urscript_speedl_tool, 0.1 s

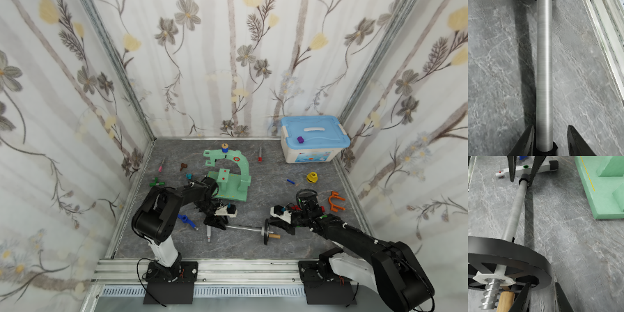R 172 830 306, -80 58 16, 19 -1 98, 22. L -43 859 302, 58 72 -37, -25 -27 -93, 33. Camera 897, 0 78 63, 100 0 0

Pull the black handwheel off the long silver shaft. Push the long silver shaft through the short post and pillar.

speedl(in_tool([-0.006, -0.001, 0.025, 0.00, 0.00, 0.00]), a=5) # right
rq_move(198) # right
speedl(in_tool([-0.002, 0.003, 0.033, 0.00, 0.00, 0.00]), a=5) # left
rq_move(169) # left
